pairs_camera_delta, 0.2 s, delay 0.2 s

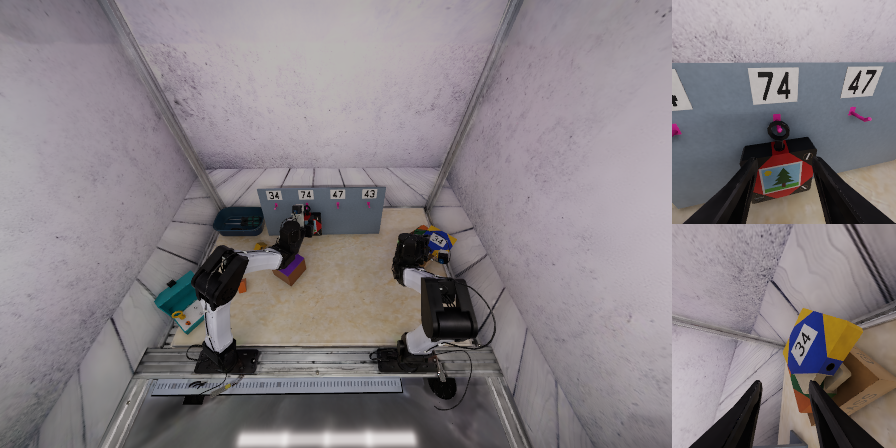R 366 74 884, 74 -33 58, 10 91 39, 46. L -135 -29 958, 16 -64 75, 99 10 -13, 55. Camera 893, 0 -66 -75

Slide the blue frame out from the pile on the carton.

R: position x=+16 y=+33 z=+12 rotation rx=+23.6 ry=-2.0 rz=+7.1 grip=+17 | L: position x=+0 y=+0 z=+0
